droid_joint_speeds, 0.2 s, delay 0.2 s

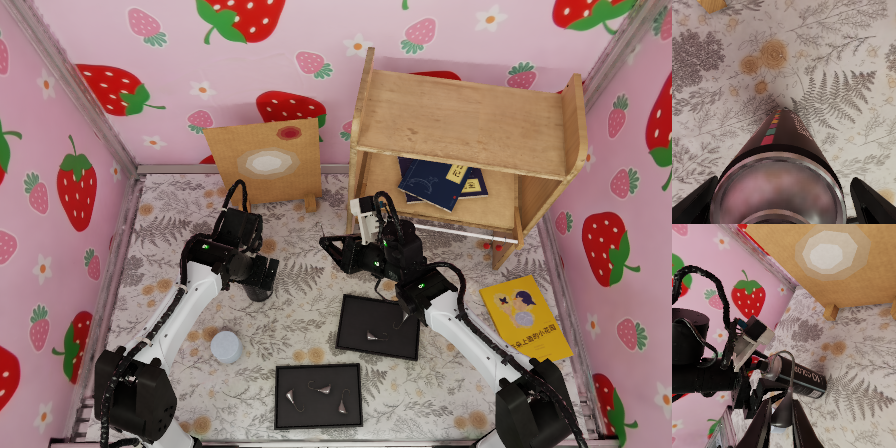R joints 30 97 71 4 -29 38, 397 14 263, 47 83 -31, 46 -53 -71, 17. L joints -18 102 85 -55 -2 -3, 384 189 149, 30 -7 -95, -24 -97 -1, 94. Camera 0 0 1085, 47 0 -88, -1 -100 0

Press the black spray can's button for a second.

[0.00, 0.00, 0.00, 0.00, 0.00, 0.00, 1.00, 0.00, 0.16, 0.43, -0.30, 0.00, -0.69, 0.00]
